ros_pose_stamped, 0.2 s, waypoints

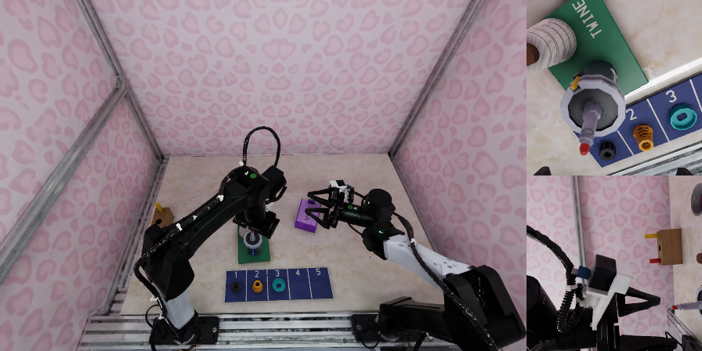R 293 -82 258, 34 94 -4, -7 -2 -100, 79. L 242 83 192, 2 -2 -100, -46 -89 1, 75. Camera -115 61 884, 64 0 -77, -1 -100 -1
right_pose: {position: {x: 0.2932, y: -0.0821, z: 0.2577}, orientation: {x: -0.706, y: 0.143, z: -0.100, w: 0.686}}
right_gripper: {position: 0.0793}
left_pose: {position: {x: 0.2419, y: 0.0833, z: 0.1916}, orientation: {x: 0.972, y: -0.234, z: 0.011, w: 0.006}}
left_gripper: {position: 0.0754}

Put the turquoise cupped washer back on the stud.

right_pose: {position: {x: 0.2931, y: -0.0820, z: 0.2576}, orientation: {x: -0.706, y: 0.143, z: -0.100, w: 0.686}}
right_gripper: {position: 0.0802}
left_pose: {position: {x: 0.2059, y: 0.0687, z: 0.1948}, orientation: {x: 0.971, y: -0.239, z: 0.000, w: 0.002}}
left_gripper: {position: 0.0707}
